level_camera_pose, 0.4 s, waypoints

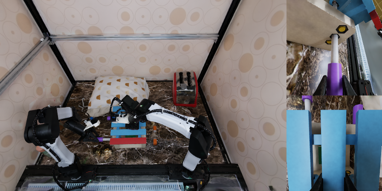R -81 688 367, -35 92 19, -2 -21 98, 32. L -273 778 316, 81 51 -28, 3 -51 -86, 24. Camera 866, 0 76 64, 100 0 0
R480672342465592519498479598032 L432694329581551472503449414024

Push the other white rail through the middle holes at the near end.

R480672342465592519498479598022 L435694329581551471502448415022
